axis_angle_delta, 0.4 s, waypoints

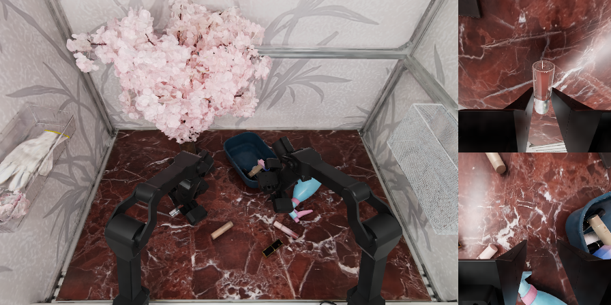R 370 -88 77, 10 34 -94, 98 12 15, 40. L 319 219 62, -2 31 -95, -75 -63 -19, 18. Camera -113 56 874, 64 -1 -77, 0 -100 1

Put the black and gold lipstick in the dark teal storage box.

right position: -15.2 -2.0 -2.9; rotation: -0.09 0.32 0.94 30.0; gripper: 4.0
left position: 0.0 0.0 0.0; gripper: 1.1
